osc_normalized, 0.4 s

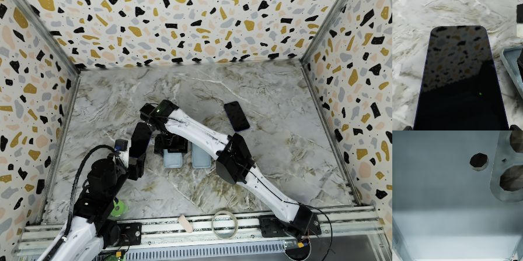R 269 94 34, -21 2 -98, -3 -100 -1, 74. L 257 229 87, 83 -24 -50, -27 -96 0, 71. Camera -8 10 775, 45 -1 -89, -5 -100 -1

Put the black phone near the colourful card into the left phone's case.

[0.001, 0.000, -0.004, 0.005, 0.001, 0.002, 0.28, 0.000, 0.000, 0.000, 0.000, 0.000, 0.000, 0.35]
